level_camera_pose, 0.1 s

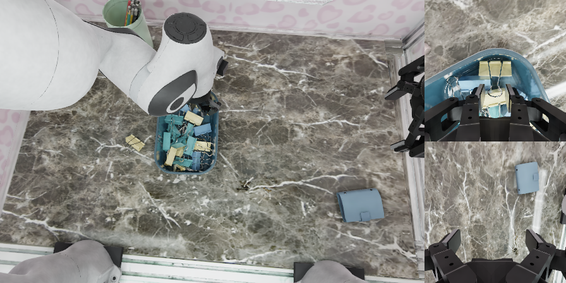R 316 442 163, -1 100 1, -6 1 -100, 85. L -39 697 296, 1 100 0, 87 -1 -49, 28. Camera 754, 0 96 28, 100 0 0
R579610291499600501494501400085 L490674324501600500587499451028

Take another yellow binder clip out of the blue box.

L490674324501600500587499451000
